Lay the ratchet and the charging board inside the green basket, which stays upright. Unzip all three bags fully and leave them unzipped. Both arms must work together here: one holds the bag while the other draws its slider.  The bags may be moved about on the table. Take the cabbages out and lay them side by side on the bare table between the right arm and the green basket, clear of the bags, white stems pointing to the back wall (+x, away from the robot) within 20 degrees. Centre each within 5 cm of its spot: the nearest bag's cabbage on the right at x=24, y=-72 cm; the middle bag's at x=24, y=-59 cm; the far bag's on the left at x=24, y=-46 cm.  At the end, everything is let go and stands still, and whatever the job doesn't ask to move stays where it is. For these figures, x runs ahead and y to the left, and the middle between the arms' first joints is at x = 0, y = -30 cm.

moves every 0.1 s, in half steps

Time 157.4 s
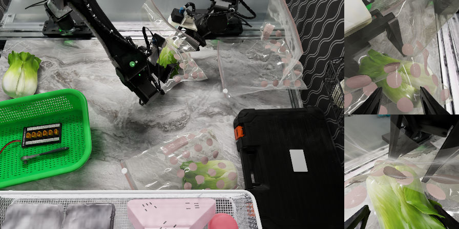C568 R496664371558544569576501435092 L505657382424564486484502599058

R508538522490492510500 L508520520516498496500
R508538520488492510500 L508520520516498496500
R508538522490492510500 L508520520516498494500
R508538522490492510500 L508520520516496496500
R508538522490492510500 L508520520516496496500
R508538522490492510500 L508520520516496496500
R508538522490492510500 L508520520516498494500
R508538522490492510500 L508520520516498494500
R508538522490492510500 L508520520516498496500
R508538522490492510500 L508520520516496496500
R500500500500500500500 L508520520516496494500
L508520520516496494500
L508520520516498494500
L508520520516498494500
L508520520516496496500
L508520520516496496500
L508520520516496494500
L508520520516498494500
L508520520516498494500
R494496500 L508520520516498496500
R484490498498500502500 L508520520516496496500
R478494502494500506500 L508520520516496496500
R472496504492502506500 L508520520516496494500
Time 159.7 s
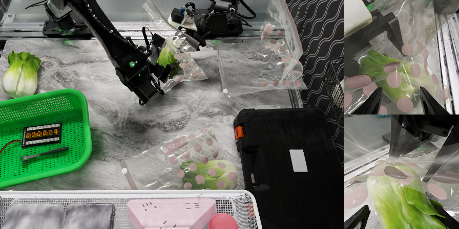C568 R495665372558543569576502435092 L505657382424563486484502599058

R468498506490502508500 L508520520516496494500
R470494502488502508500 L508520520516496494500
R474500500490502510500 L508520520516496494500
R474504500492502510500 L508520520516496494500
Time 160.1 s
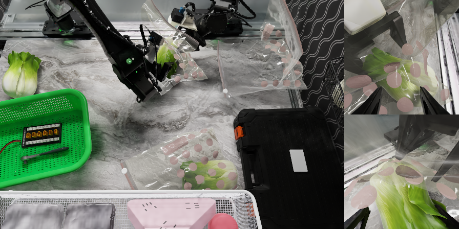C568 R493665373558545568576500435092 L505657382424563486484503599058

R472508502492502510500 L508520520516496494500
R472508502492502510500 L508520520516496494500
R474506502494502510500 L510520520516496494500
R474506500496502512500 L510520520516496494500
